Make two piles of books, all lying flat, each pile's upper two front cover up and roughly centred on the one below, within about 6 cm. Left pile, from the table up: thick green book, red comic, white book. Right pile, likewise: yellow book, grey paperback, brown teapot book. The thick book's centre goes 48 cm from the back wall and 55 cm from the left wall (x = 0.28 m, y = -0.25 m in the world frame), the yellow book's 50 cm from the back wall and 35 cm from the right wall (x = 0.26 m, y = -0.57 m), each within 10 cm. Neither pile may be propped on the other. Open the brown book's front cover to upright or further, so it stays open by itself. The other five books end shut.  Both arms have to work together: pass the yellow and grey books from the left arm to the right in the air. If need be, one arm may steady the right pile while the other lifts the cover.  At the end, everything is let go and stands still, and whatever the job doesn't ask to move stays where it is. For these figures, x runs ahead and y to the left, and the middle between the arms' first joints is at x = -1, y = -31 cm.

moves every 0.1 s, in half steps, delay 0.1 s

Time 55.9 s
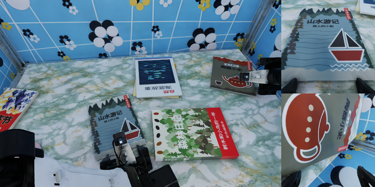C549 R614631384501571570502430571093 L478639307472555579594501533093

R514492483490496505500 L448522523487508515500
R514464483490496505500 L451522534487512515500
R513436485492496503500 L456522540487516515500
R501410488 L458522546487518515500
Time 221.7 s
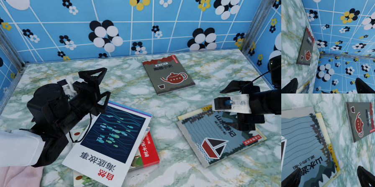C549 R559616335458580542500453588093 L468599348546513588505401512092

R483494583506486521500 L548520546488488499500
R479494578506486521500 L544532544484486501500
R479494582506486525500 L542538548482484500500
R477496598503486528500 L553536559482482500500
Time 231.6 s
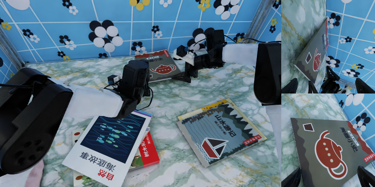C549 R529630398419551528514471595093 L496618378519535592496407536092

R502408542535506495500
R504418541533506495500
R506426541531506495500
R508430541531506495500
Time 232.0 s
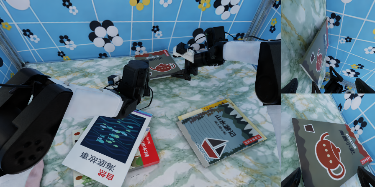C549 R528627398419551528513469594093 L496618378519535592496407536092

R508432541529506495500
R509434539529508495500
R509434539531508495500
R509436539531508495500
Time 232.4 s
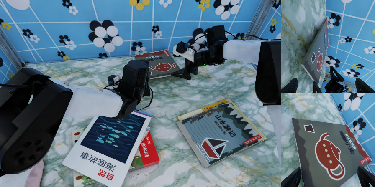C549 R528626398418551528513469594093 L496618378519535592496407536092

R509438539531508495500
R509440539529508495500
R509442539529508495500
R509442539529508495500
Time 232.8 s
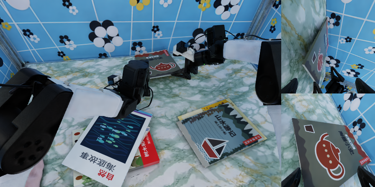C549 R528626398418550528513469594093 L496618378519535592496407536092

R509442539529508495500 L508516501504500500500
R509442539529508495500 L514534499508502501500
R509442539529508495500 L520548506510502501500
R509442539529508495500 L521552510510504501500
R509442539529508495500 L518534526508502501500
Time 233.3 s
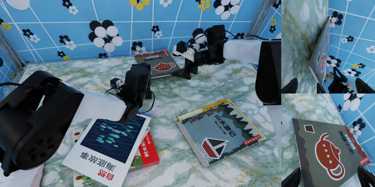C549 R528626398418550528513469594093 L498624379520533592496406534092

R509442539529508495500 L517510540510502499500
R509442539529508495500 L516490548508502499500
R509442539529508495500 L510490545
R509442539529508495500 L505502535
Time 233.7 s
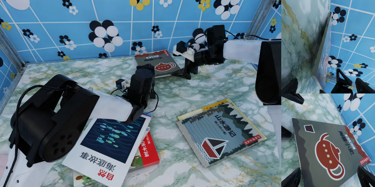C549 R528626398418550528513469594093 L503626384521528594495405530092

R509442539529508495500 L496516522495502506500
R509442539529508495500 L490528519493502507500
R509442539529508495500 L490530517491502507500
R509442539529508495500 L492526519493502507500
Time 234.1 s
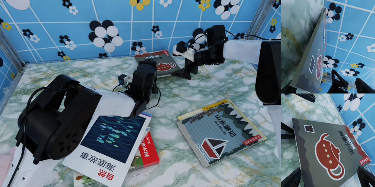C549 R528626398418550528513469594093 L504625388521525594494404527092

R509442539529508495500 L492524519493502505500
R509442539529508495500 L494522520493502505500
R509442539529508495500 L492524519493502505500
R509442539529508495500 L491524513493502507500
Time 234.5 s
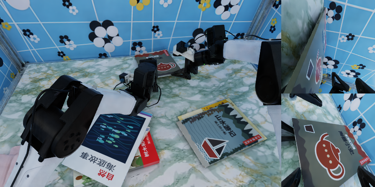C549 R528626398418550528513469594093 L505625391521525594493404527092

R509442539529508495500 L489524509493502507500
R509442539529508495500 L490524505493502507500
R509442539529508495500 L490522503493502505500
R509442539529508495500 L490522503493502505500
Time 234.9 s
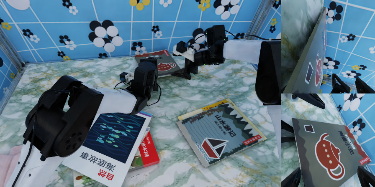C549 R528626398418550528513469594093 L505625392521526594494404528092

R509442539529508495500 L490522503493502505500
R509442539529508495500 L490520503493502505500
R509442539529508495500 L490520503493502505500
R509442539529508495500 L490520503493502505500
R509442539529508495500 L490518505493502505500
R509442539529508495500 L490518505496502504500
R509442539529508495500 L490518505496502504500
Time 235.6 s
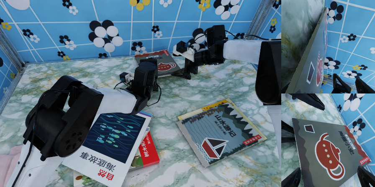C549 R528626398418550528513469594093 L505626392521526594494404528092

R509442539529508495500 L490518503496500504500
R509442539529508495500 L488518505496500504500
R509442539529508495500 L488518505496500504500
R509442539529508495500 L488516505496500504500
R509442539529508495500 L488518505496500504500
R509442539529508495500 L488516505496500504500
R509442539529508495500 L488518503496500504500
R509442539529508495500 L488516505496500504500
R509442539529508495500 L488516505496500504500
R509442539529508495500 L488516505496500504500
R509442539529508495500 L488518505496500504500
R509442539529508495500 L488518505496500504500
R509442539529508495500 L490516503496500504500
R509442539529508495500 L492514501496502504500
R509442539529508495500 L494514501
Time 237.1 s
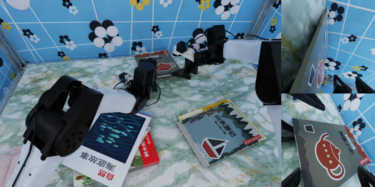C549 R528626398418550528513469594093 L504626392521527594495404529092

R509442539529508495500 L494514501496502504500
R509442539529508495500 L494512501496502504460
R509442539529508495500 L494512501496502504460
R509442539529508495500 L494512501496502504460
R511444539529508495500 L494508503498500502460
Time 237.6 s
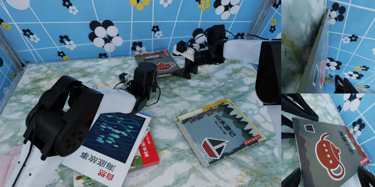C549 R528625398418550528514469594093 L504627392521528594495405530049

R511446539529508495500 L494502503500500502460
R511454537527508492500 L493492505502500500475
R513462535525508492500 L495482508504500496493
R515474533521510490500 L496494504498500496494
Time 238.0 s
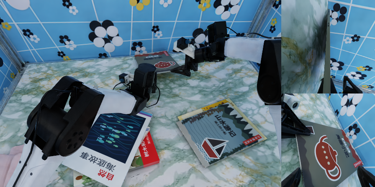C549 R527621399417548530513466593093 L504629392521529594499404530007

R513476533521510490500 L496494502498500496494
R513476533521510490500 L496496502498500496494
R515476533521510490500 L496496502
R515476533521510490500 L496496502
R513476533521510490500 L496496502
R513476533521510490500 L496494502
R515476531521510490500 L496496502
R513476531519510490500 L496496502
R542474522519510490500 L496496502
R571472512519510490500 L496496502
R596472501519510490500 L496496502
R590474500515510491500 L496496502
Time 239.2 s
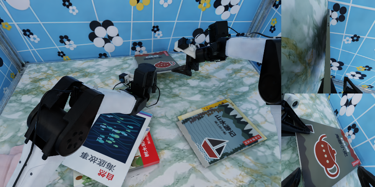C549 R530620400418548532514462592093 L504629392521529594499404529007

R580478481507508495500 L497468488504500496494
R560484459498504498500 L498442476508500497494
R555488441490504501500 L499416464514500497495
R538486451490502503500 L505418468514500499495
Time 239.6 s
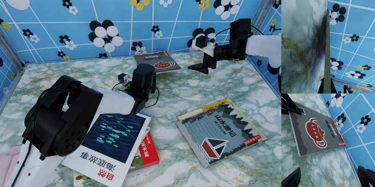C549 R546618399423549540519457588093 L503628391521528593498404529007

R537480445484508505500 L516406459518506498495
R534480435477512506500 L529392450522512498495
R529482422471514509500 L538376439524518498495
R535476419467522511500 L558380433524530496495
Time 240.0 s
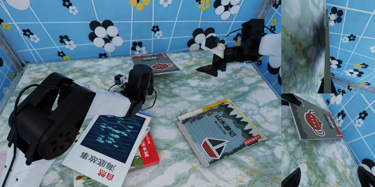C549 R554614392424550542524462589093 L501624384523530593501405530006

R542476415463526511500 L569386430523540494495
R533486427465524509500 L561394445523536492495
R534486429463526509500 L561394447525540490495
R537492421459528508500 L565394444525542488495
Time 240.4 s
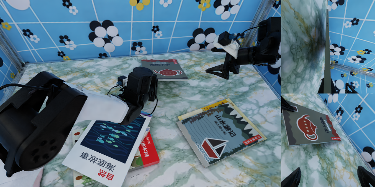C549 R560609383427552545535471589093 L507623375536533587506406533006

R531500426459524508500 L561394449525538488495
R535496423459526508500 L565392442525540488495
R538496417457528508500 L572394434525546488495
R529502420459524508500 L563396441525540488495
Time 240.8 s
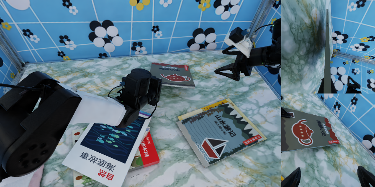C549 R566605375431555547546484587093 L512622368551534579510406534006

R534498417459526510500 L566394440525542488495
R534498413457528510500 L568394436525544488495
R525506418459524510500 L557398443525538488495
R530500414457524510500 L562402435523542488495
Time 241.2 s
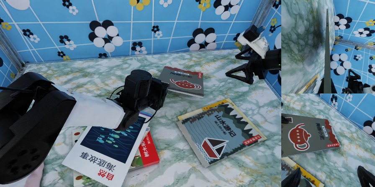C549 R573602366435560548557496582093 L519620360564534569514407533006

R530500410455526512500 L565408429521546488495
R524504416459524510500 L556414437521540490495
R526500410457526510500 L559414429521544490495
R525500404455526512500 L563412423521548490495
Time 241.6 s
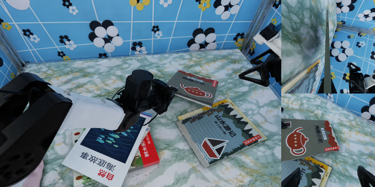C549 R580598358440564548567508574093 L525618352576534556518407532007

R520504413459522512500 L556412433521542488495
R516508407455526512500 L561412425521546488495
R507508400453528514500 L565410419521550488495
R496514387448532515500 L572406410521558486495
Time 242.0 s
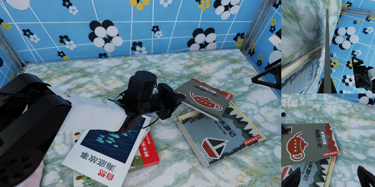C549 R585596348443569546575520563093 L531619344585535540524408531007

R489520381446536515500 L579400405522562484495
R481528380444536517500 L581394405522564482495
R478532382444538517500 L579400403522564482494
R480532382444538517500 L559426425517548489495
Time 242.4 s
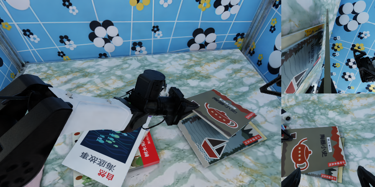C549 R586596334448574542583533545093 L539615332593534517529408526007

R478532382444538515500 L539452449512532499495
R478530382444538515500 L523476470507520507495
R476530381444538517500 L516486481505514510495
R476530383444538517500 L515488485505512510495
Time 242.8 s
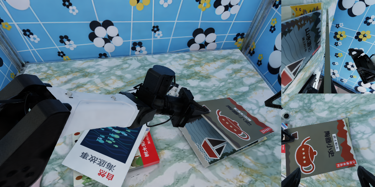C549 R585598320452579537588543522093 L543613326593537503535410525007

R476528391448534517500 L515492487505510509495
R476526406455528514500 L517494487507510507495
R475522415459524514500 L517494487510510503495
R477520426463520513500 L517498487508508501495
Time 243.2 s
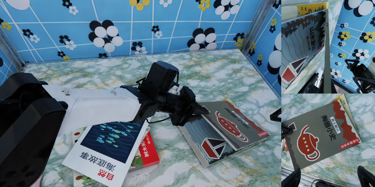C549 R584600308454583531588548500093 L543613326590543501541413526007

R478520432467516513500 L517502487508508499495
R477518438471514511500 L517504487508506499495
R477516444473512512500 L517504487508506499495
R477514448475510512500 L517504487506506499495
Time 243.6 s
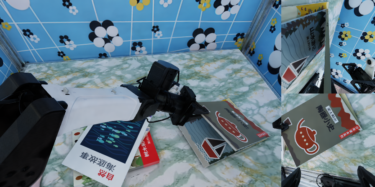C549 R584601303455585528586549488093 L543613326590543501542413525007

R478514450475508512500 L517506487506506499495
R478514456479506510500 L517512487506506499495
R479512462481504510500 L517518487506506499495
R479512466483502511500 L517516487506506499495
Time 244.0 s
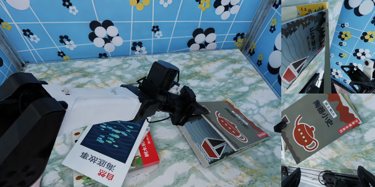C549 R583601300455586526585550484093 L543613326590543501542412524007

R479512468483502511500 L515514485506506499495
R479512470483500509500 L513512485504506500495
R479512470483500509500 L513512485504506500495
R479512470485500509500 L514512483504506500495
